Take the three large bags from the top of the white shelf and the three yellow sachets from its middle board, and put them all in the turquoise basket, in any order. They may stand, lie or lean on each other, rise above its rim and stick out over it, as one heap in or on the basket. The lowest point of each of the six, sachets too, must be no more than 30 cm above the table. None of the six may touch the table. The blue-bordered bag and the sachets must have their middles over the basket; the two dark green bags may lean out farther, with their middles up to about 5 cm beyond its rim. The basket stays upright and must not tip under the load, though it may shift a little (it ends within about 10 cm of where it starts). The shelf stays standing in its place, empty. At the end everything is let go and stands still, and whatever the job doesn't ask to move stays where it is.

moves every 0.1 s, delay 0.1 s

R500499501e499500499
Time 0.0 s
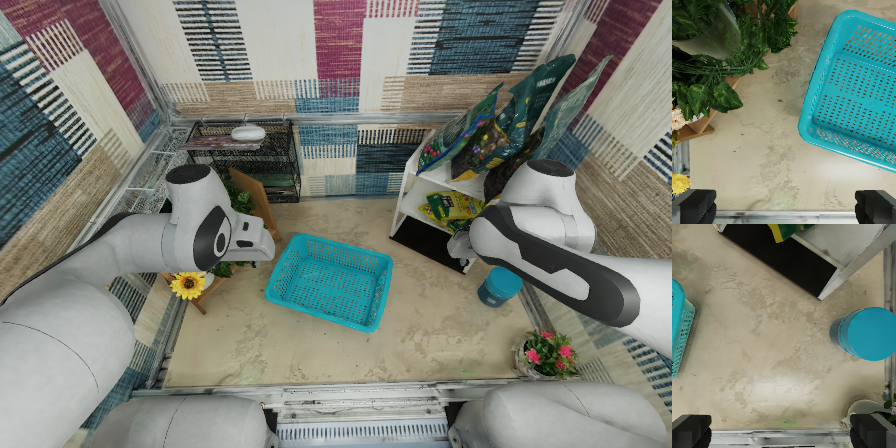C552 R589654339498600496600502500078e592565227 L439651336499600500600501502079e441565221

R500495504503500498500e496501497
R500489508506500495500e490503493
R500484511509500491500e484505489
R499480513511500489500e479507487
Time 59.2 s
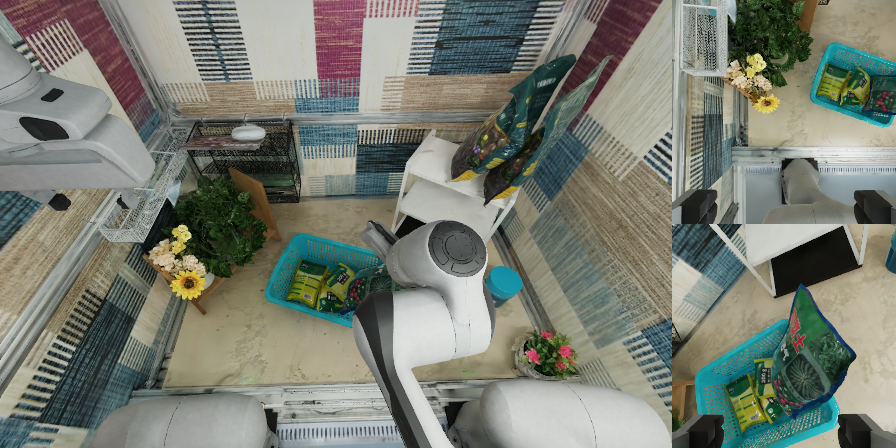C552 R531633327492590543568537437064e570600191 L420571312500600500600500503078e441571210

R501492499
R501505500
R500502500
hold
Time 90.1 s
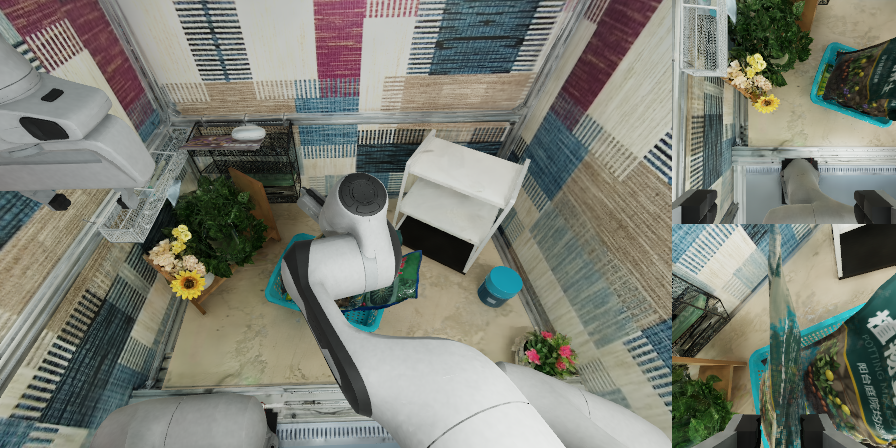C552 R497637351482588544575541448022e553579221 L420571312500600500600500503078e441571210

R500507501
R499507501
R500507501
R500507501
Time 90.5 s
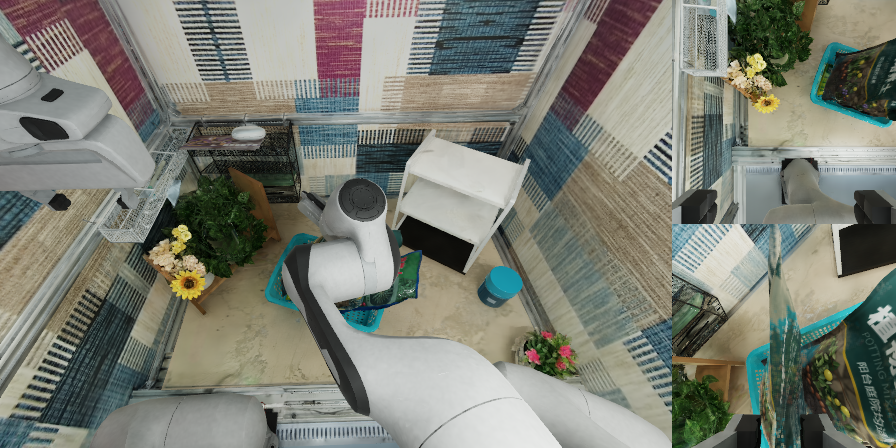C552 R497640351482588544575541448022e553578221 L420571312500600500600500503078e441571210

R500506501
R500507501
R500507501
R500507501
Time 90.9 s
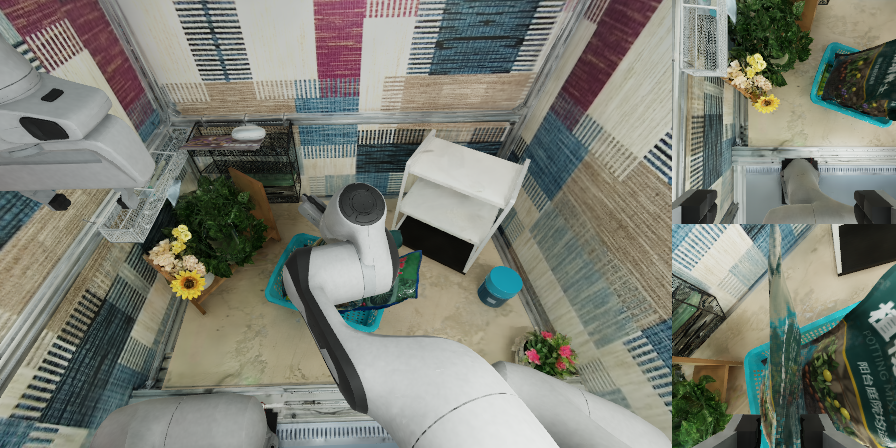C552 R497642351482588544575541448022e553578222 L420571312500600500600500503078e441571210

R500507501
R501508501
R501508501
R501509500
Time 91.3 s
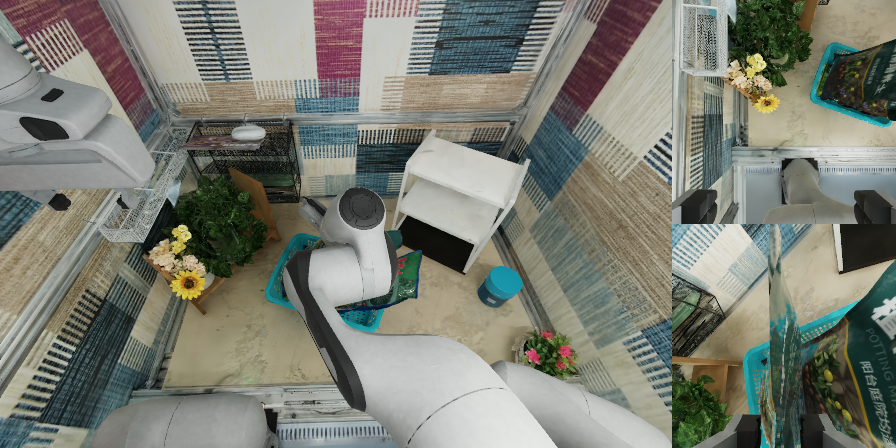C552 R497644351482588545575542448022e552578223 L420571312500600500600500503078e441571210

R502510500
R502510499
R500500500500500500490
R500500500
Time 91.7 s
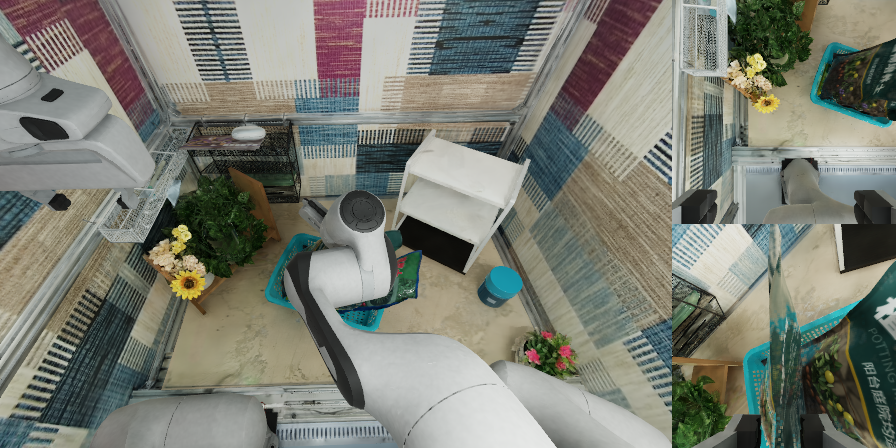C552 R497645351482587545575542449022e552578223 L420571312500600500600500503078e441571210

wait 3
R500500500500500500540
R500500500500500500540
R500501500500500500540
R502505498499500499521
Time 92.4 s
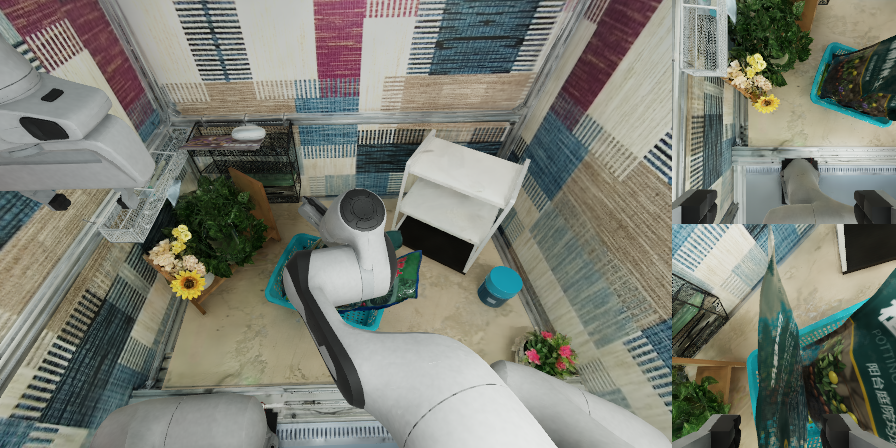C552 R497644351481587545574543449064e552578223 L420571312500600500600500503078e441571210

R501503499
hold
hold
hold
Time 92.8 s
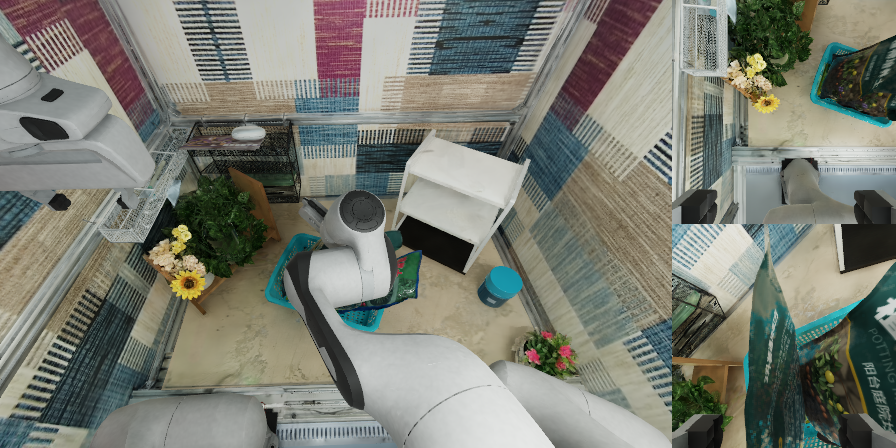C552 R497645351482587545575542449065e553578222 L420571312500600500600500503078e441571210

R503489494
R505478488
R507468483
R507468482
R506462489
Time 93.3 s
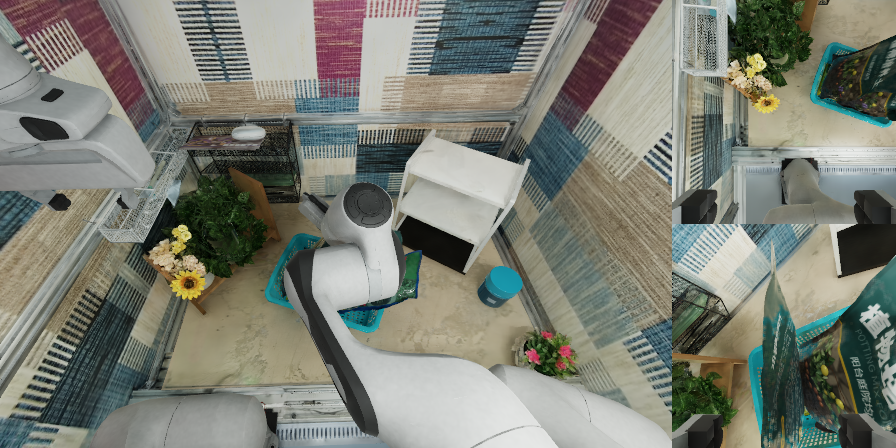C552 R499634346481587546575543449065e556580216 L420571312500600500600500503078e441571210

R504454493
R501448498
R501449499
R501471500
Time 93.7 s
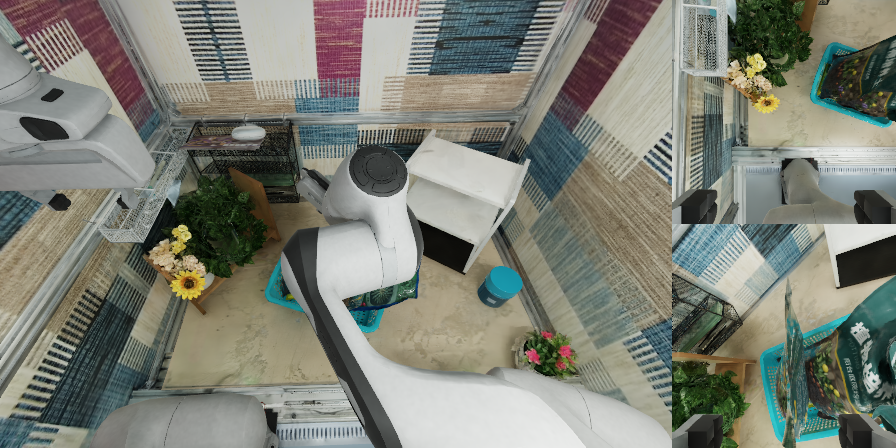C552 R499614345481587546575543449065e558581213 L420571312500600500600500503078e441571210

R501491500
R502505500
hold
hold
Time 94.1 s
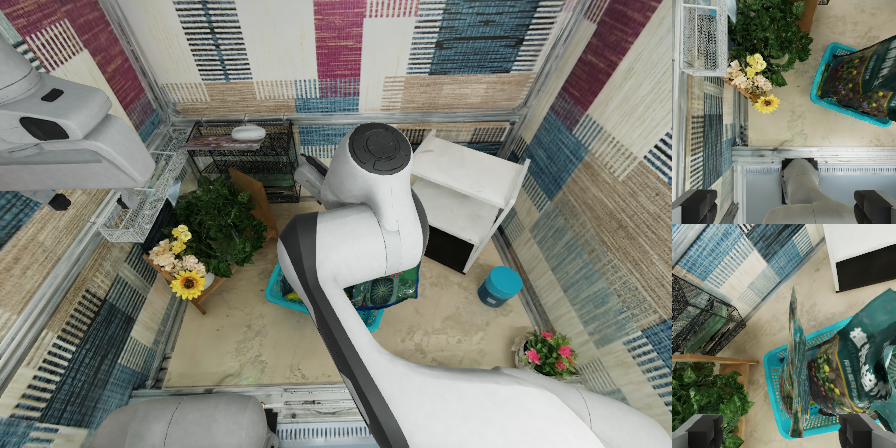C552 R499612345482587545575542449065e558581213 L420571312500600500600500503078e441571210

hold
hold
hold
hold
